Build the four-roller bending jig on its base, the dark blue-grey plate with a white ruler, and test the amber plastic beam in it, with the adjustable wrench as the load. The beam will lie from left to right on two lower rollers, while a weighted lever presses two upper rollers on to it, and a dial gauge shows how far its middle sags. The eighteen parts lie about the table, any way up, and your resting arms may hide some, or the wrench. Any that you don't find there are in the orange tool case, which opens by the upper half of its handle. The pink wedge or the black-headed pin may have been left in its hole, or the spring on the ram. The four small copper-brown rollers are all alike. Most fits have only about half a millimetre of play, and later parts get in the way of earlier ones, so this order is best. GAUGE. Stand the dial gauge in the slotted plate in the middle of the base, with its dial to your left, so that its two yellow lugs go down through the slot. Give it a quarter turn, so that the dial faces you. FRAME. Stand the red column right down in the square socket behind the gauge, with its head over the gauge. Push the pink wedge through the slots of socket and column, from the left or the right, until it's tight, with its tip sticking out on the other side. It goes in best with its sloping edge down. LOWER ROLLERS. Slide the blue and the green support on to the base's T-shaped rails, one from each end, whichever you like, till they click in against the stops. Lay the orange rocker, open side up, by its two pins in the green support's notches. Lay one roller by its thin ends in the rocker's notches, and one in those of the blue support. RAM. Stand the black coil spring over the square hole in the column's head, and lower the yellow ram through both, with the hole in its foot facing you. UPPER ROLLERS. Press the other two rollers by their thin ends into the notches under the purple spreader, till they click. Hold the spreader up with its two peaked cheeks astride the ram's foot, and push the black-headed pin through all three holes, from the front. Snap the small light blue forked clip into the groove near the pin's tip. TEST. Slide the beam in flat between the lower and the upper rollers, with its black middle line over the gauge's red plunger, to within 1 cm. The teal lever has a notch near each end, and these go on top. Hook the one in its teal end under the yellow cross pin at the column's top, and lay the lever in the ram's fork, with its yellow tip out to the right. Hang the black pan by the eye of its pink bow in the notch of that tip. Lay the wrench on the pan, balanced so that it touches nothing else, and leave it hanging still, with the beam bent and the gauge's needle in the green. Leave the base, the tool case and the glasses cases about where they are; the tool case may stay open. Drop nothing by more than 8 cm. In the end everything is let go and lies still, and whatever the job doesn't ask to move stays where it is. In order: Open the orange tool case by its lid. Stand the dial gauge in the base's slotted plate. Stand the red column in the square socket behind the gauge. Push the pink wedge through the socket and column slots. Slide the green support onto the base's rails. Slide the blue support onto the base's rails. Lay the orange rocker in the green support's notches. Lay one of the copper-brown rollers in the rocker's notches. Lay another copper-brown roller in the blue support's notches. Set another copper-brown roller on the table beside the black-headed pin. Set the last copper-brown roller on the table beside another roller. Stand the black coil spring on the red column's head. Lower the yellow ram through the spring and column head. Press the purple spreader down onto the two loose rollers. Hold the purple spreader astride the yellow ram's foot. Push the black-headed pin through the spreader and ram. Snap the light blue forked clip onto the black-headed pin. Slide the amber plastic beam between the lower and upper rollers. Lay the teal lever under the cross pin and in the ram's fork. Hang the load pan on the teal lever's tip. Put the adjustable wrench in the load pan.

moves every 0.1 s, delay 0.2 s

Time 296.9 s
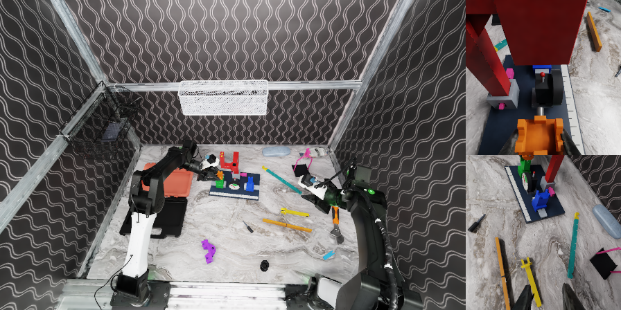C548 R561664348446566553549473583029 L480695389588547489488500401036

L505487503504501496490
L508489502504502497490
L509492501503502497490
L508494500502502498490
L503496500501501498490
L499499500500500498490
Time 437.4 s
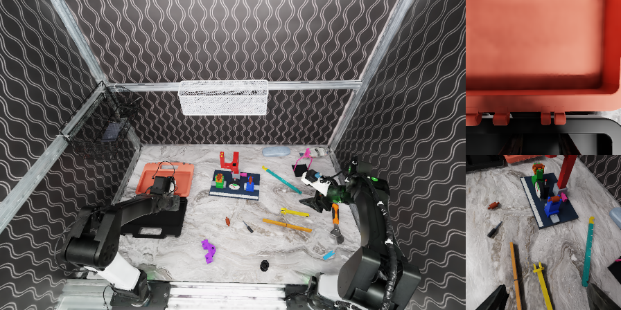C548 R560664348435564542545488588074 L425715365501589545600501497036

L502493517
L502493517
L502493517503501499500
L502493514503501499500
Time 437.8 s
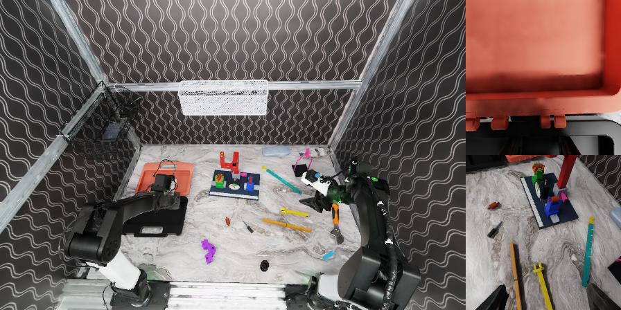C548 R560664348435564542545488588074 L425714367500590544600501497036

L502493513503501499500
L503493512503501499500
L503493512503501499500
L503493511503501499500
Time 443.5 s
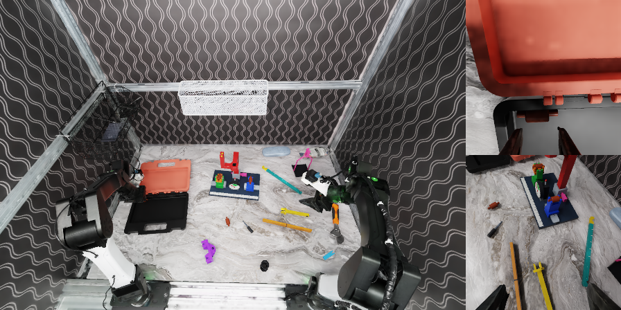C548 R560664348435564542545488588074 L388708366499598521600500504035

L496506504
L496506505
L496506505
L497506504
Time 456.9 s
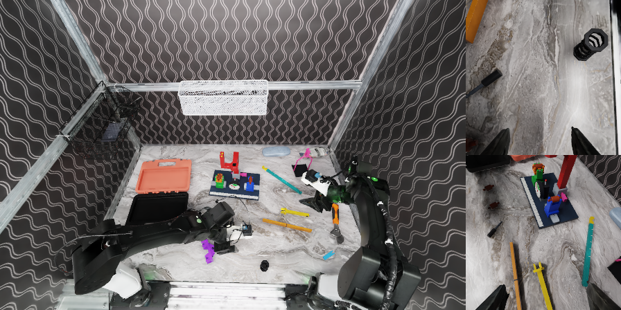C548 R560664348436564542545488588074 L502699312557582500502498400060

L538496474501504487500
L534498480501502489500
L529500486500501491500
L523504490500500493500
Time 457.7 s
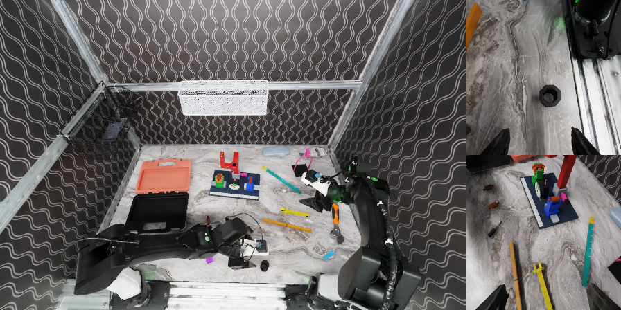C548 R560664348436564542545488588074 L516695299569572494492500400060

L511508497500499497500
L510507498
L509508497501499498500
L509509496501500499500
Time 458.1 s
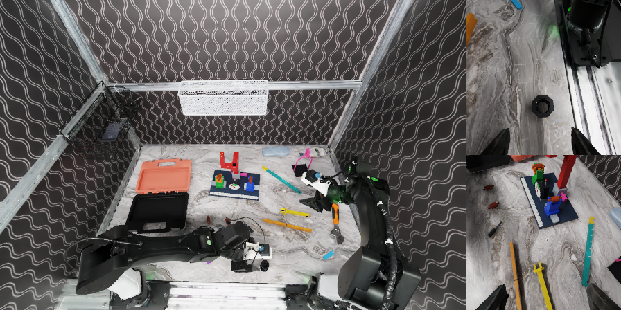C548 R560664348436564542545488588074 L518695297571571494491500400060

L508509497
L506509500
L506507503
L505505503
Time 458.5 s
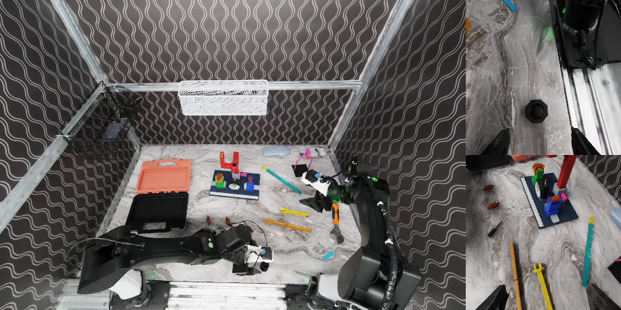C548 R560664348436564542545488588074 L519696295570571492489500401060

L505505503
L505506503
L504505503
L502504502
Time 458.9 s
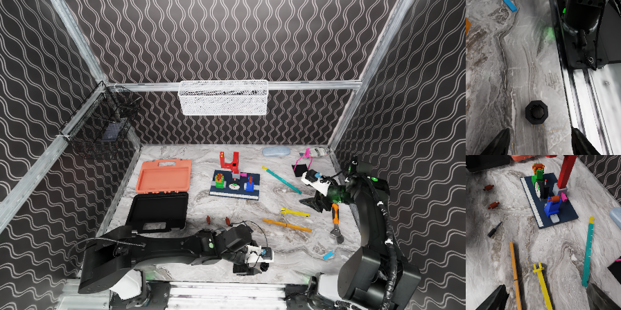C548 R560664348436564542545488588074 L520697295571570493490501401060

L501502501
hold
L499502499
L498502499
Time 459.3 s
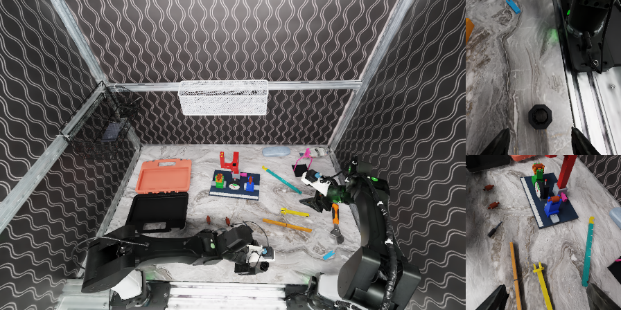C548 R560664348436564542545488588074 L521697296572570494491501400060

L499502499
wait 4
L501503501499498500500
L502505502499497500500
L502505502
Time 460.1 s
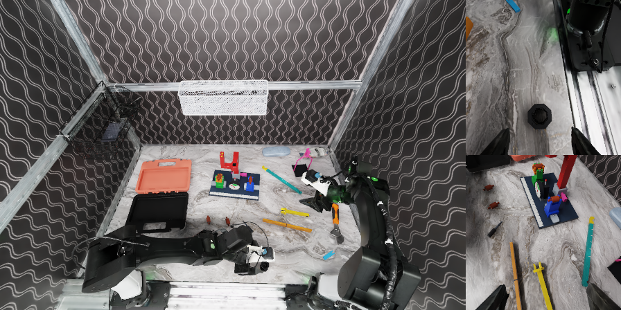C548 R560664348436564542545488588074 L521698296571570494492501400060

L503505502
L504504501501498499500
L505504501
L505505501
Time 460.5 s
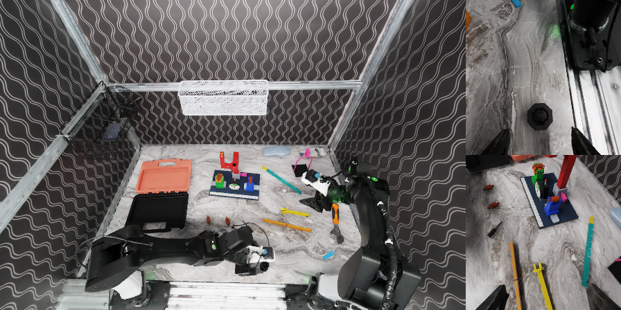C548 R560664348436564542545488588074 L521700296571571495493500400060

L506505502
L505504502
L506504501
L506504501
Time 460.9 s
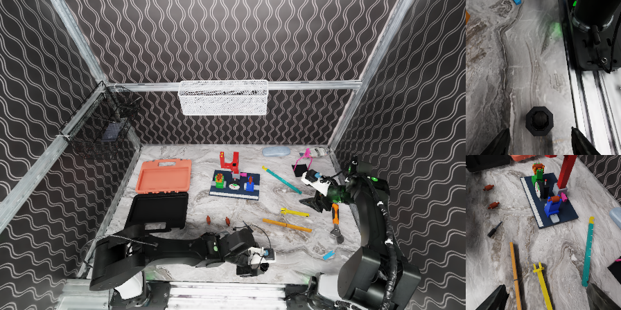C548 R560664348436564542545488588074 L522703296570571496494500400060

L506504501
L506504502
L507504502
L506504501
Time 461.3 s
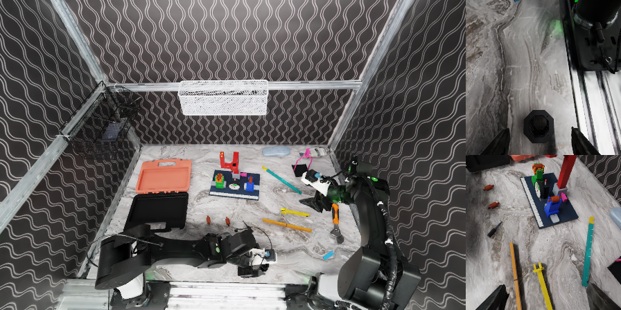C548 R560664348436564542545488588074 L523705296570571496494500400060

L507504501
L507503501
L507503501
L507503501
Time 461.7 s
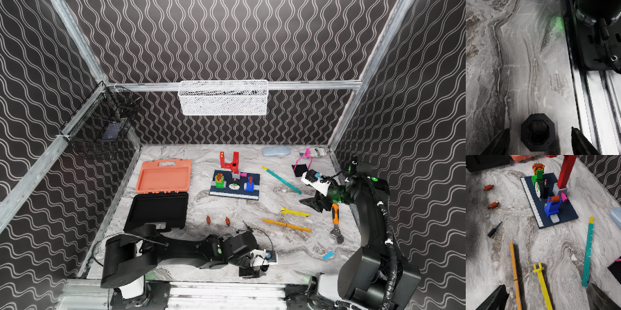C548 R560664348436564542545488588074 L524708295570571496494500400060

L507503501
L506501502
L505499502
L504496502
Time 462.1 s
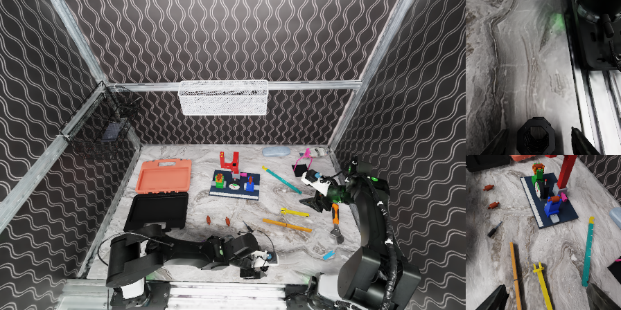C548 R560664348436564542545488588074 L525710295570571496494500400060

L504496502
L503496502
L503497502
L503497501
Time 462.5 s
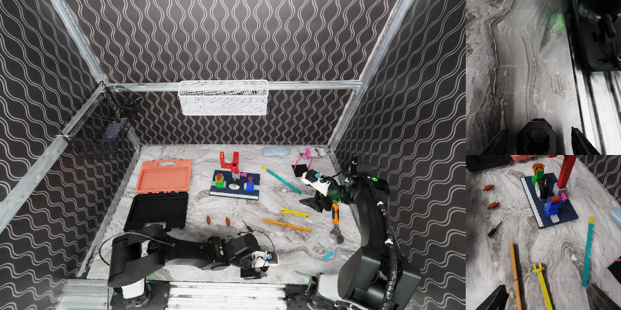C548 R560664348436564542545488588074 L525710295571571496494500400060

L502497501
L502498501
L502498501
L502498501
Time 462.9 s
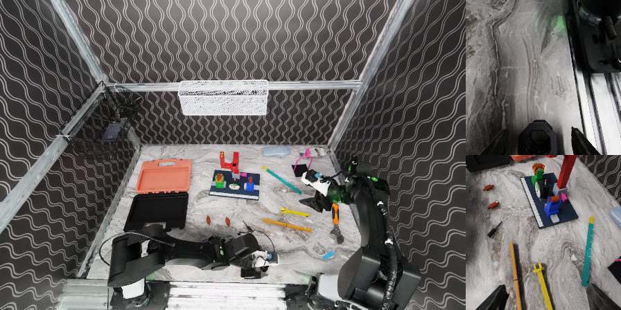C548 R560664348436564542545488588074 L526709295571570497494501400060

L501498501
L501498501
L502498500
L501498501
L501498501
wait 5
L500500500499500501460
L500500500499500501460
L500501499499500501460
L498503498499500501472
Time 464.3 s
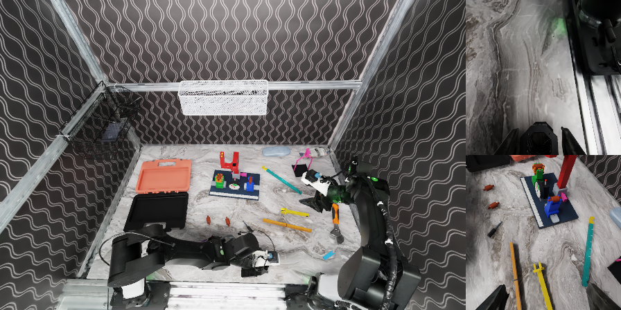C548 R560664348436564542545488588074 L527708296572570497494501400029

L497504498499500502472
L497503499499500501472
L498503499
L498502499
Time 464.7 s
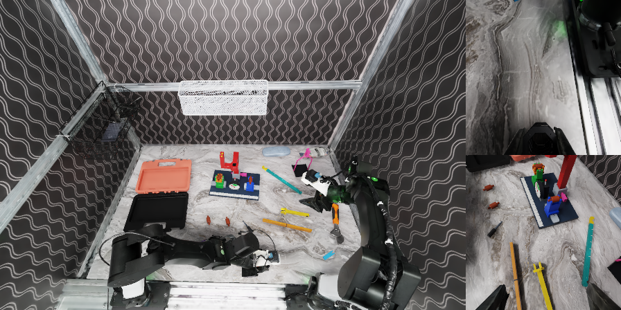C548 R560664348436564542545488588074 L526709296571570497495501400029

L499502498
L499502499
L499502499
L498502499
L499502499
L499502499
L499502499
L499502499
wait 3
L497498500500500502490
L495496499499500503490
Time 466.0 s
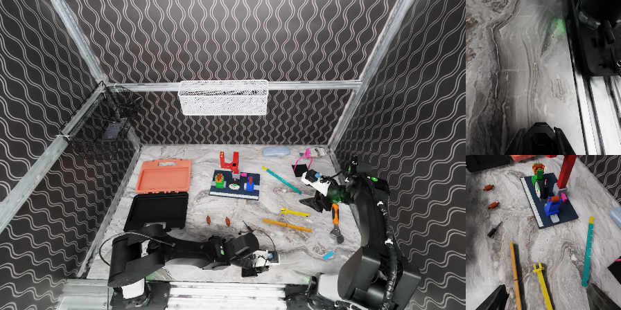C548 R560664348436564542545488588074 L526709295571570496494500400029

L493487503499497504490
L491478506499495505490
L488465516499489506490
L490451526500484505490
L493440541501477502490
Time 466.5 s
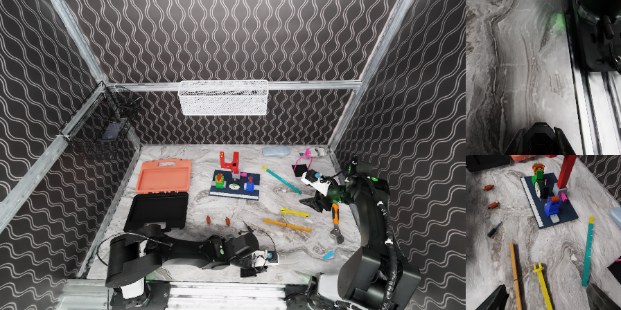C548 R560664348436564542545488588074 L523708295567574496497497400029

L492437549502474501490
L488442553502472502490
L484447554501471503490
L482450555501471503490
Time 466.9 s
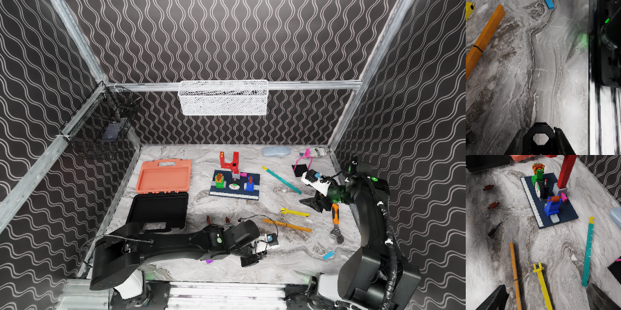C548 R560664348436564542545488588074 L523692307566575510518498402029

L480450556501471502490
L478450557502471502490
L477452558502471501490
L477459553502473502490
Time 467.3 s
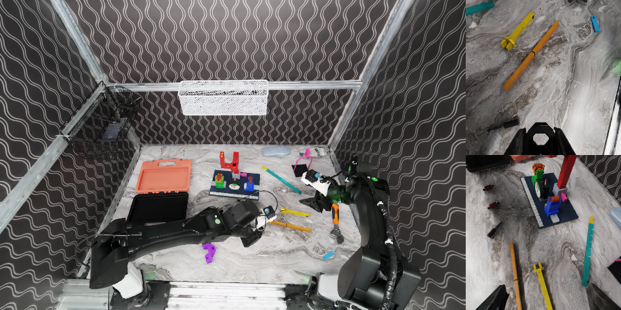C548 R560664348436564542545488588074 L520678326558576529547497412029

L477469548502476502490
L479479540501479504490
L478482539501479503490
L479478542502479502490
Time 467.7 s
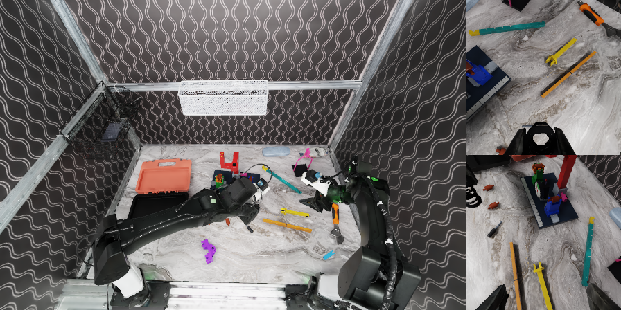C548 R560664348436564542545488588074 L516669339552575541564498423029

L479476541502480501490
L478475542503479501490
L477476542503479501490
L478479538503480501490
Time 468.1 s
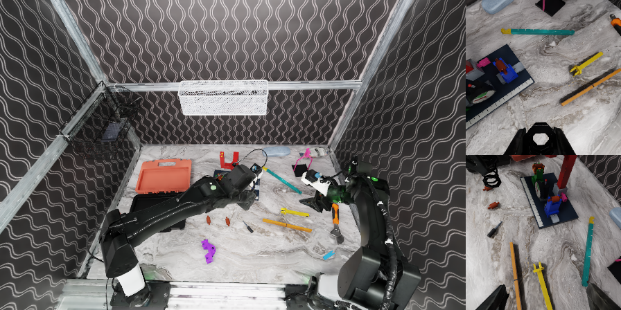C548 R560664348436564542545488588074 L512665351543576549577498436029

L476481540503479501490
L474481541504478501490
L475482538504480502490
L474482539504479501490
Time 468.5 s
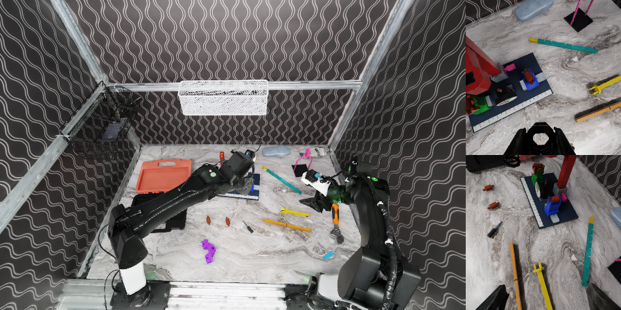C548 R560664348436564542545488588074 L508661363534575557587498451029

L473482540504478501490
L477485533504482501490
L478487532504483501490
L479490528504484502490
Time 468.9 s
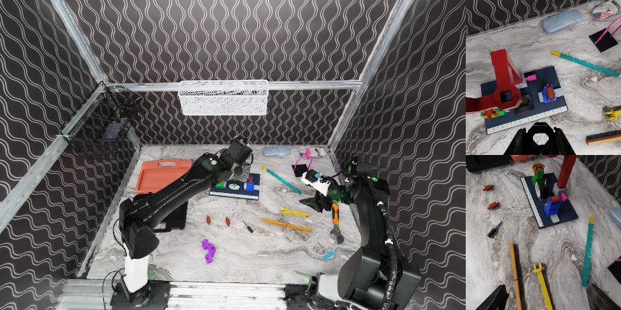C548 R560664348436564542545488588074 L504657375524573564594498467029

L483489525504486501490
L484491523504487501490
L484492520504489501490
L486492518505490501490
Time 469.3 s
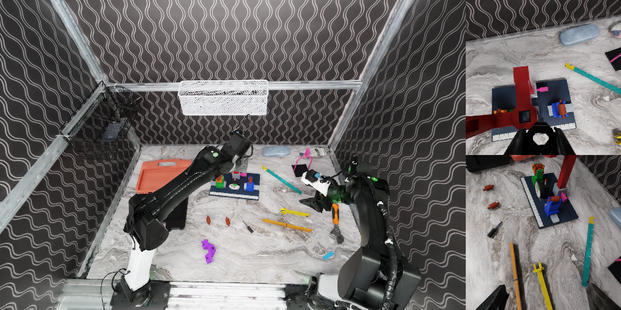C548 R560664348436564542545488588074 L502657382517572567598498478029

L488495514504492501490
L490496512504493501490
L492496511505495500490
L493494510505495500490
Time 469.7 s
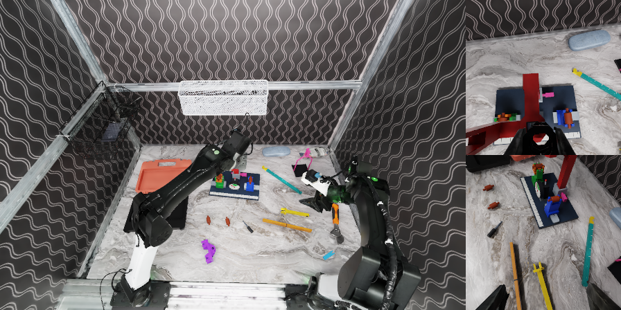C548 R560664348436564542545488588074 L500659385513572568599498483029

L492496508504496500490
L491497506504496501490
L491498505503496502490
L490494504503496502490
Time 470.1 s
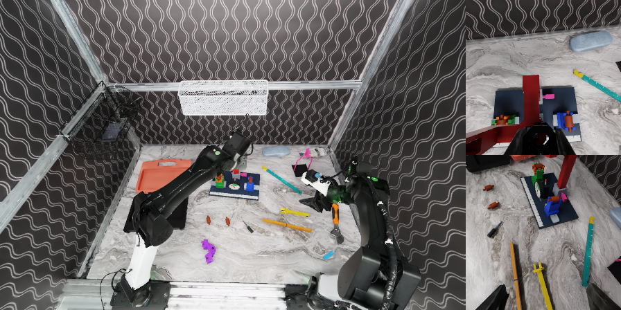C548 R560664348436564542545488588074 L501661386513572569599497484029

L490495502502497502490
L490494502502497502490
L490494502502497502490
L490495501502497502490
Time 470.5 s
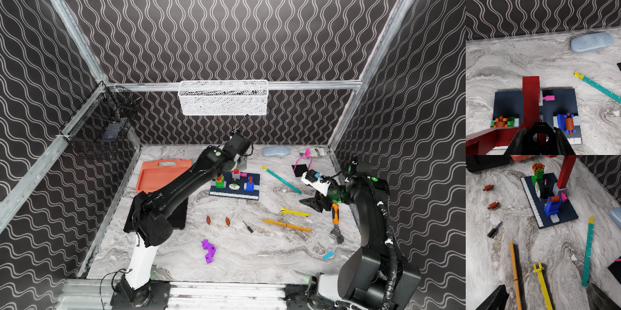C548 R560664348436564542545488588074 L501661387513571570599497485029

L490495501502497502490
L491495501501498502490
L492495500
L494495499
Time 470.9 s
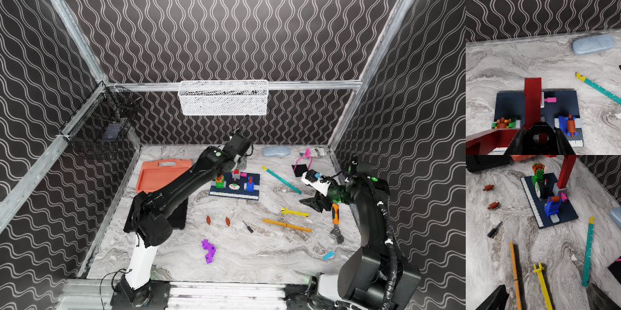C548 R560664348436564542545488588074 L500661388511570571599498486029

L496495498
L498495498
L500495498
L501495499
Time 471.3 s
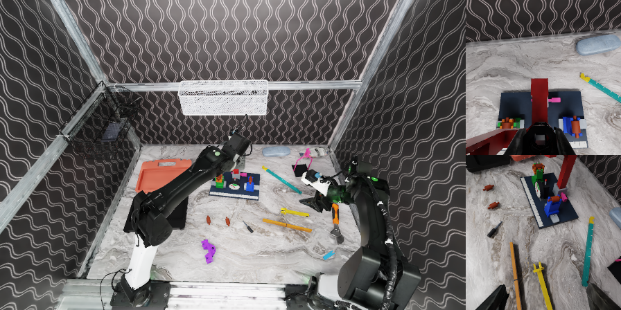C548 R560664348436564542545488588074 L498661388509570571599500488029

L502495500
L503495500
L503495500
L503495501
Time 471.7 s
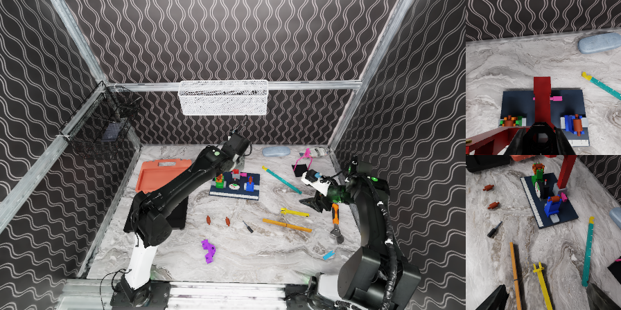C548 R560664348436564542545488588074 L498661387508571570599501488029

L503495501
L503495501
L503496501
L503497501
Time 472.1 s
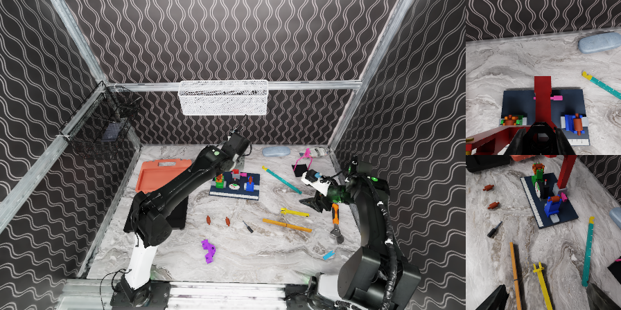C548 R560664348436564542545488588074 L497661387508571570599501488029

L503497501
L503497501
L503497501
L503498501
L502499500
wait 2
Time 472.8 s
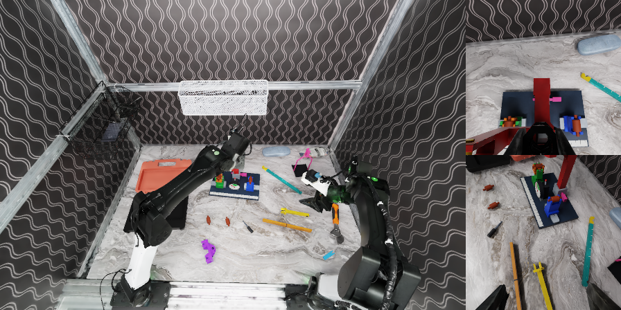C548 R560664348436564542545488588074 L498660388509570571599500488029

hold
hold
L500502500
L500502500
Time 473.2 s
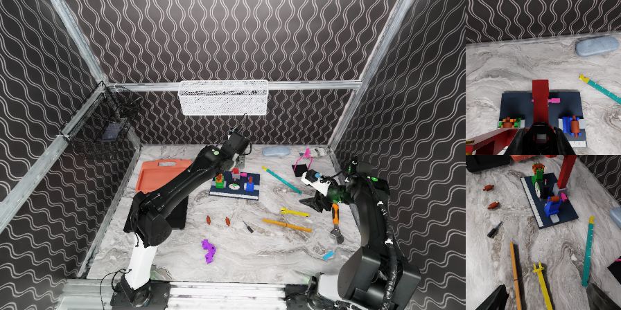C548 R560664348436564542545488588074 L498659388510570571599499487029

hold
L500503499
L500503498
L499505497
L499506496499500501490
L498508497498500502490
L499508498
L499509498
L499510498
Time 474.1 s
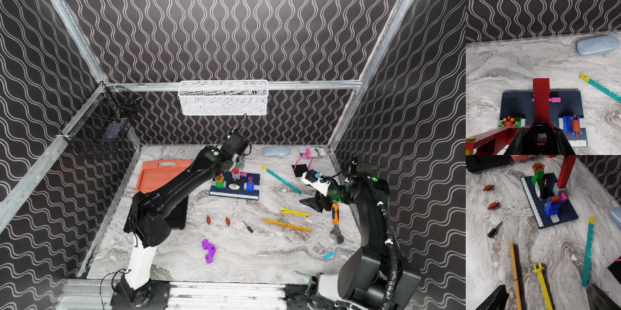C548 R560664348436564542545488588074 L498660387510570571599499487029

L499510498
L500510499
L500507499
L500507499
L500507499
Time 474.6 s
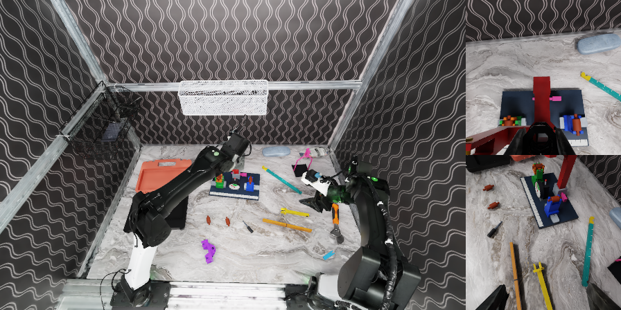C548 R560664348436564542545488588074 L498661387509570571599500487029

L500507499
L500506499
L500506499
L499505498
L499505498
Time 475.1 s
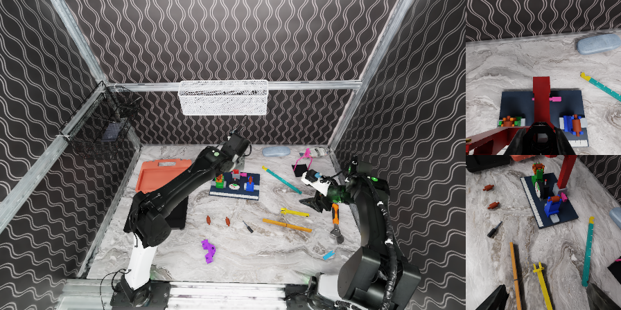C548 R560664348436564542545488588074 L498661387510570571599499487029

L499505499
L499505499
L499505499
L499505499
L499505499
L499505499
L499505499
L499505499
L499505499
L499504499
L499504499
L499504499
L499504499
L499504499
L500500500500500500490
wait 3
R500507501499499496500
R501513503497499493500
R500525505494497486493 L500499500500500500518
R498534506492496481493 L500499500500500500518
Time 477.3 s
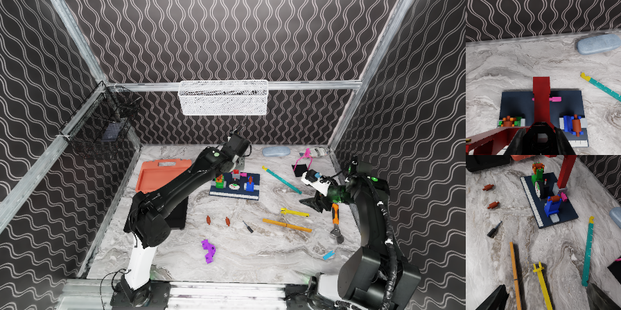C548 R561664348437565542545487588074 L498661387509570571599500487029

R497541507490495478489 L499498498499500501516
R499544507490496476493 L501492499
R499546507489496475490 L501485498
R499546507489496474493 L502477496503500498500
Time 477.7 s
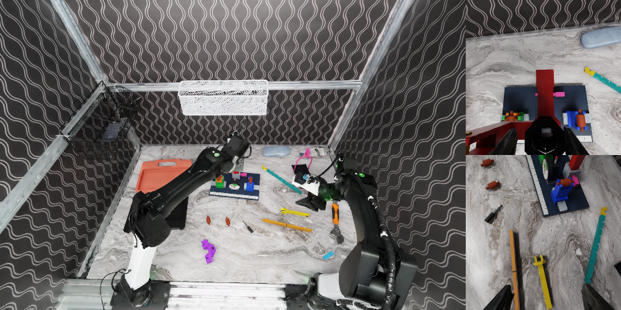C548 R557674350446578531535487593062 L496663385507573568599503487046

R499545508489496474491 L502468493503499497500
R500544508490497474494 L501458491504499496500
R500542508491497474500 L494453489505497495500
R500539509492496475500 L485457486504495496500
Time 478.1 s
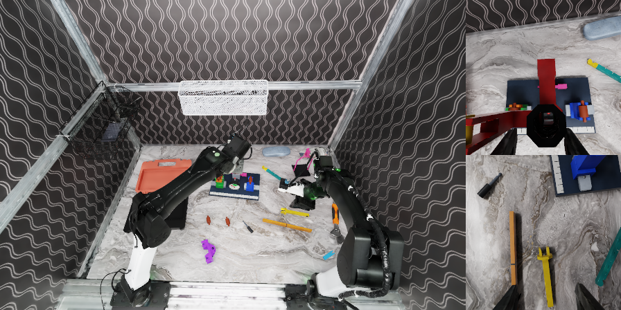C548 R553690351466593514524494597050 L496659382506575566599504486046

R500531509494496479500 L471463484503492496500
R501524510496497482500 L461460484504490495500
R502517510498498485500 L457461485504489495500
R501511509499499489500 L456468487504488495500
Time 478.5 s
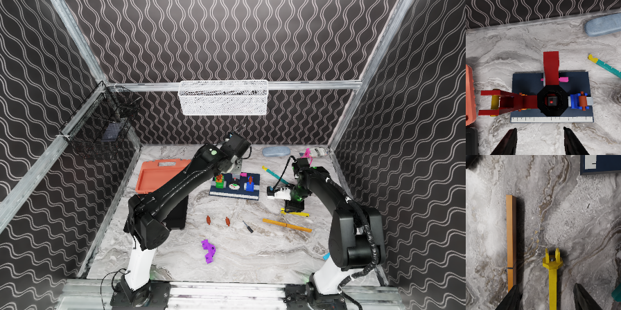C548 R551700351481598503517500599050 L491657376503577564599506489046

R500508507499499492500 L454476489503488496500
R500505506500499494500 L452484487502488498500
R500503505500500496500 L466482493503491497500
R501502504500500497500 L467481493504491496500
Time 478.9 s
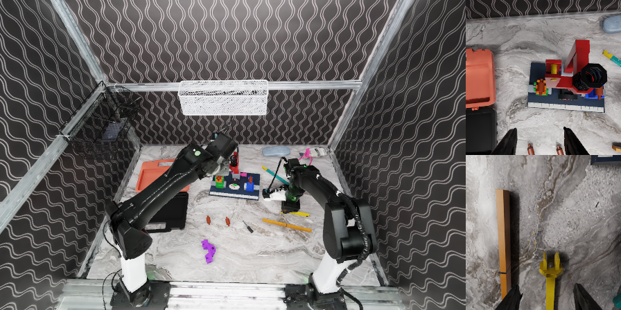C548 R550703352489599501515501599050 L476654370495579561600506499046

R501501505 L465483492504491496500
R501501504 L457487488502490497500
R501500504 L468483493504492497500
R501501503 L469484493504492496500
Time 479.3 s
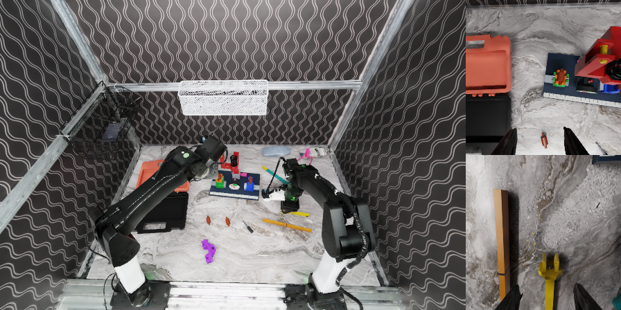C548 R550703353489599501515501599050 L465655366490581557599508507046

R501501503 L468489491503492497500
L459493487502490498500
L470489492504492497500
L471489492504492496500
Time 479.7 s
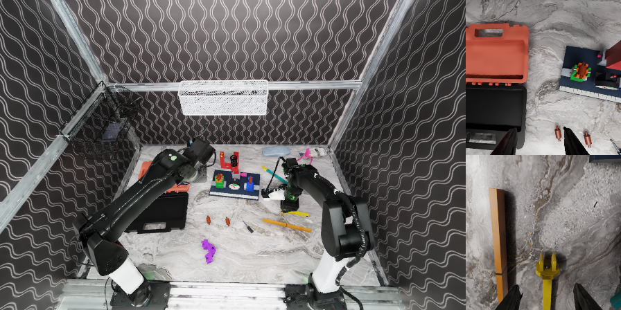C548 R550704354491600501515501599050 L456656362485583554599510512046

L469492492504492497500
L461497489502491498500
L472493493503493497500
L474493493504494496500
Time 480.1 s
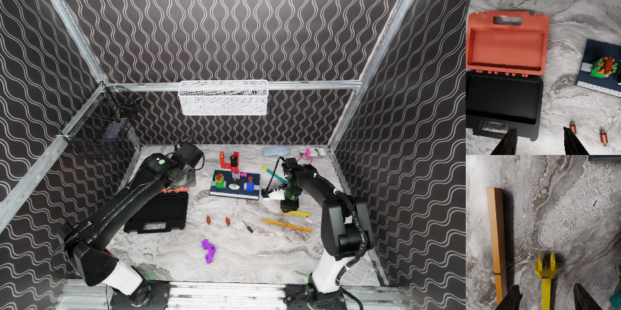C548 R551704354492600501515500599050 L445658358479584550597512520046

L472496492503494497500
L467500491503493497500
L468498493504493497500
L474498495504495498500
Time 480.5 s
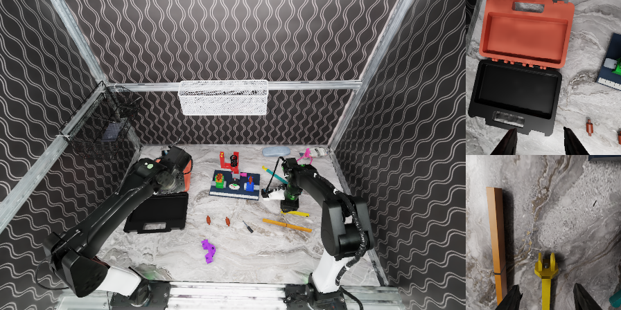C548 R551704354492600501515500599050 L435661354475585545595514527046

L479497498505496498500
L487494502505498498500
L489493503506498497500
L491492503506499497500
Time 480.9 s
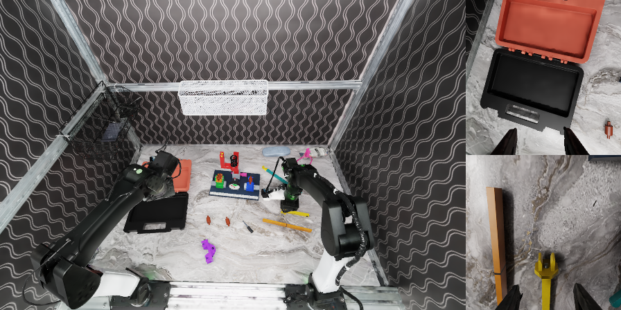C548 R551704354492600501515500599050 L426664350471587541593516532046

L490493502506499498500
L492492503506499498500
L493492505507499498500
L495491506507499498500
